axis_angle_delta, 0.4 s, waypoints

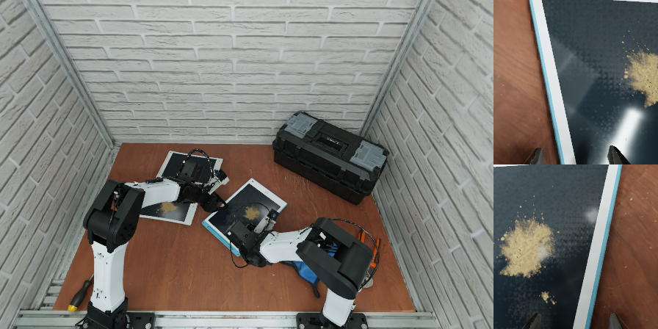R 286 -100 24, 68 -10 -73, -45 -84 -30, 48. L 406 36 28, 18 -65 -74, -79 -54 29, 47. Camera -122 -56 891, 64 0 -77, 0 -100 1

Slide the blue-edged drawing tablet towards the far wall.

right position: -0.9 -0.8 -0.7; rotation: -0.97 -0.19 -0.17 3.0; gripper: 4.7
left position: -0.2 0.2 -0.9; rotation: -0.91 0.30 -0.28 0.4; gripper: 4.7
